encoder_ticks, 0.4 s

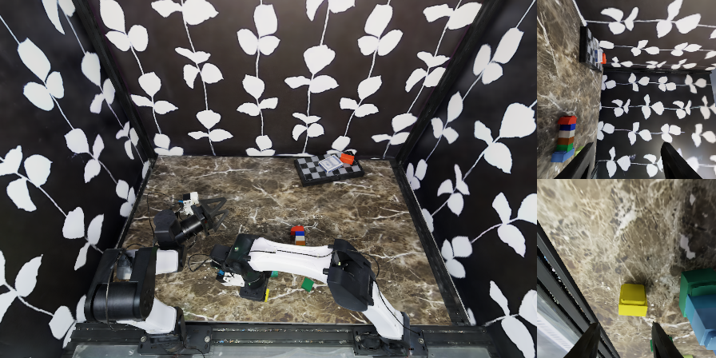R joints 73 128 107 -78 -1 -7, 120 68 71, -8 -15 -99, 98 -20 -4, 46. L joints 3 87 21 64 54 -89, 338 188 196, 63 -78 -1, 3 1 100, 60. Camera -125 52 898, 64 -1 -77, 0 -100 1
2881,3502,3262,1155,2037,1968,46,2087,3036,2284,2779,2668,1031,60

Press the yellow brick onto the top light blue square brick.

2880,3503,3256,1153,2057,1988,46,2087,3036,2284,2779,2668,1031,60
